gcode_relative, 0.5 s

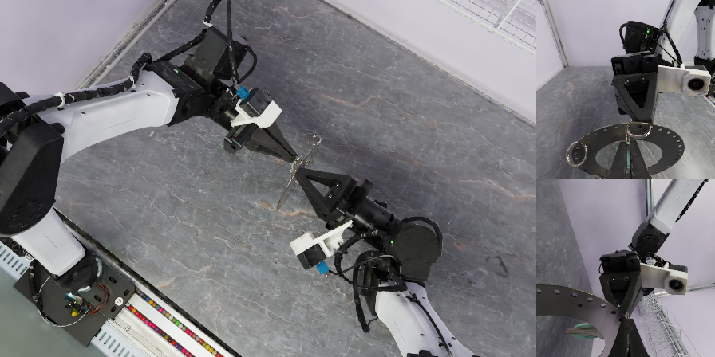R 340 61 178, -3 99 11, 13 -11 99, 2. L 358 105 172, -1 -99 -14, -100 1 -1, 2. Camera 169 7 769, 22 16 -96, 58 -81 0

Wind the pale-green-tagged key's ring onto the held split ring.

T1 G91 G1 X-1.3 Y0.4 Z-0.4 A0.1 B0.0 C-0.1 S0.0
T2 G91 G1 X-9.6 Y3.1 Z5.9 A-1.5 B-0.6 C11.8 S0.0
